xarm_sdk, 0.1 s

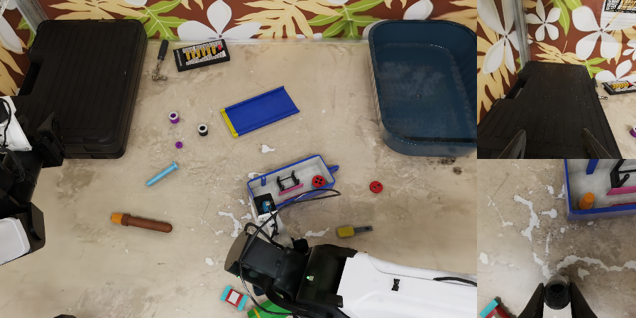R 178 -1 44, 43 20 -88, 33 -94 -5, 26. L 387 427 159, 98 11 -16, 11 -99 4, 55. Camera 18 24 703, 47 5 -88, 3 -100 -4
right.set_servo_cartesian([178.0, -0.6, 44.1, -176.8, -28.1, 17.5])
right.set_gripper_position(236)
left.set_servo_cartesian([386.8, 427.1, 159.4, 164.6, -80.7, 21.8])
left.set_gripper_position(507)

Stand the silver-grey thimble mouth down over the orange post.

right.set_servo_cartesian([184.1, 0.9, 66.8, -169.1, -28.7, 14.8])
right.set_gripper_position(184)
left.set_servo_cartesian([372.7, 395.4, 160.5, 169.0, -79.9, 11.6])
left.set_gripper_position(483)
